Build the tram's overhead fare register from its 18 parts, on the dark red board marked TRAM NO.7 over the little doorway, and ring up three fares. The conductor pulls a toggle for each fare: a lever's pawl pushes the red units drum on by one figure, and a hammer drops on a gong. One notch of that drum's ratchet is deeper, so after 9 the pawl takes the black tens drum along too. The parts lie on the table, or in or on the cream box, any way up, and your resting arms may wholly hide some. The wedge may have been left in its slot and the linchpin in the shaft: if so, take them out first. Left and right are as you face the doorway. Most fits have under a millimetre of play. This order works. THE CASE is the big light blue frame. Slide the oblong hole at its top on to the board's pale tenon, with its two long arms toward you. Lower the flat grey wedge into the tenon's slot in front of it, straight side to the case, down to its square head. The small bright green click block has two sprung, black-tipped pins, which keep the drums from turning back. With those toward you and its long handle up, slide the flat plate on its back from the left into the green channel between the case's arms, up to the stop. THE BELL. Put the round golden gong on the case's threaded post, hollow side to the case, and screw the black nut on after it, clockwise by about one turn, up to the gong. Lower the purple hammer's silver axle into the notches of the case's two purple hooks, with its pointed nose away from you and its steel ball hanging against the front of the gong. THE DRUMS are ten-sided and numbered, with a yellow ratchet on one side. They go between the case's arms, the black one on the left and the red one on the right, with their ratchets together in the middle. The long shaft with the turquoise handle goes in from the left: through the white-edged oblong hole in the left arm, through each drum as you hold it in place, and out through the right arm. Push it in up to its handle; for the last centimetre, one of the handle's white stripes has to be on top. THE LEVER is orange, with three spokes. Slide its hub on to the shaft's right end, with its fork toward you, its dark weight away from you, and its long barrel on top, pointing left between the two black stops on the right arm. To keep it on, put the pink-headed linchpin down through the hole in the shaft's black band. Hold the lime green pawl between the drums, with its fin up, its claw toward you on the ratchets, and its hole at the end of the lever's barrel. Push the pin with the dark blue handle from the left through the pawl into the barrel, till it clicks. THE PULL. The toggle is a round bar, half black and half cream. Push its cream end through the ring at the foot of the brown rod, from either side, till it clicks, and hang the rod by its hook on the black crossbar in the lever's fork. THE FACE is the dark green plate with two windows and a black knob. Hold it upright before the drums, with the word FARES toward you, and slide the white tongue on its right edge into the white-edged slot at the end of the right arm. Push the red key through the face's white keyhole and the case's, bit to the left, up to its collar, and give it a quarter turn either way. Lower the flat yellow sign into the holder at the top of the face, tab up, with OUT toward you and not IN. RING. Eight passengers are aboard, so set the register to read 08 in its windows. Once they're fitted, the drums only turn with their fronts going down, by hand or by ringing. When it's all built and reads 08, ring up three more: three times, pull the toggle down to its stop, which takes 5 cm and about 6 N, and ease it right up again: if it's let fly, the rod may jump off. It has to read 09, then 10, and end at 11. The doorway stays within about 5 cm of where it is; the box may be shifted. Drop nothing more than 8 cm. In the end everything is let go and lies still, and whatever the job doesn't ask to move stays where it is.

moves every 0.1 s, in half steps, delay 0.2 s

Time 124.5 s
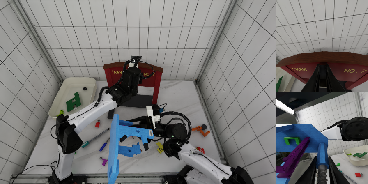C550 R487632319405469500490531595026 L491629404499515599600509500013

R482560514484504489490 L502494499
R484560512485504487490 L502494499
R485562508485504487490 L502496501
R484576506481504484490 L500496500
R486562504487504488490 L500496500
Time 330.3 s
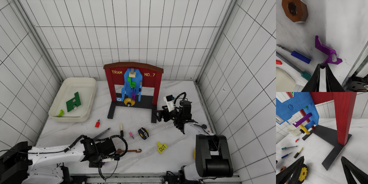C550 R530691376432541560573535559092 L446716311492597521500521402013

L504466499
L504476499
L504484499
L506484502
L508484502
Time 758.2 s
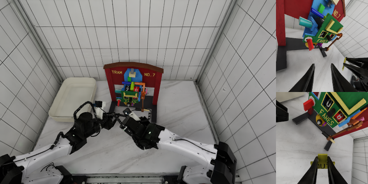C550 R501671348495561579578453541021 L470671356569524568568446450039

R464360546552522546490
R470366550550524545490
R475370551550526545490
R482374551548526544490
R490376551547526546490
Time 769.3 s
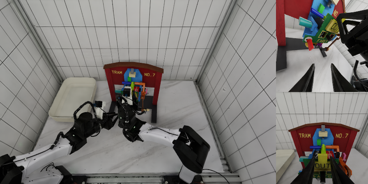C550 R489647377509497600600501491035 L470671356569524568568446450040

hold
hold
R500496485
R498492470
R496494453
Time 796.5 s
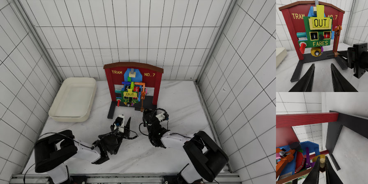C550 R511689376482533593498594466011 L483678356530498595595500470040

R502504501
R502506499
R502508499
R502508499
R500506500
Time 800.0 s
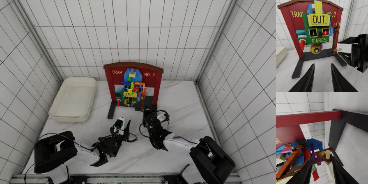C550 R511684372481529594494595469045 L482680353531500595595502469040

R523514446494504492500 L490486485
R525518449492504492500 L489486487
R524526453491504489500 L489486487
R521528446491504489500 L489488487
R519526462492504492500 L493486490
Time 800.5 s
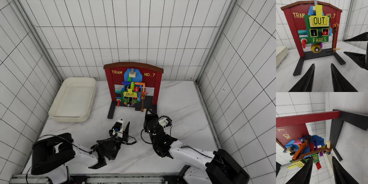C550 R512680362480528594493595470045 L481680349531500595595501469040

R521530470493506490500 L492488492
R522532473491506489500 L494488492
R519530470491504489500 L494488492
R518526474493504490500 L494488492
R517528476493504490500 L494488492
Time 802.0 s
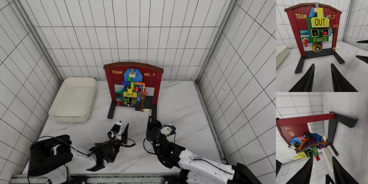C550 R515678350481530594493595469045 L480679347531499595595500469040

R502508501
R500504500
hold
hold
hold
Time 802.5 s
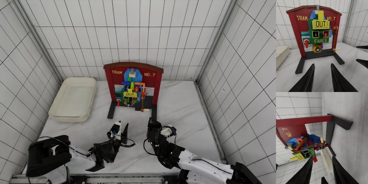C550 R516681350483532593496594467045 L480678346530498595595500470040

hold
hold
hold
hold
hold
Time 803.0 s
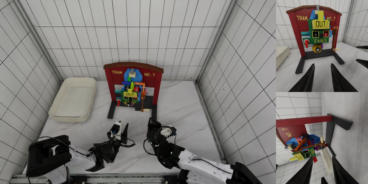C550 R516681350483532593496594467045 L480678346530498595595500470040

hold
hold
hold
hold
hold
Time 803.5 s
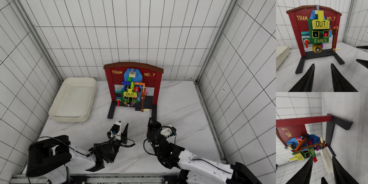C550 R516681350483532593496594467045 L480678346530498595595500470040

hold
hold
hold
hold
hold
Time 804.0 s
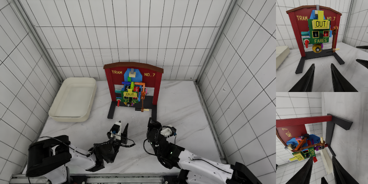C550 R516681350483532593496594467045 L480678346530498595595500470040

done
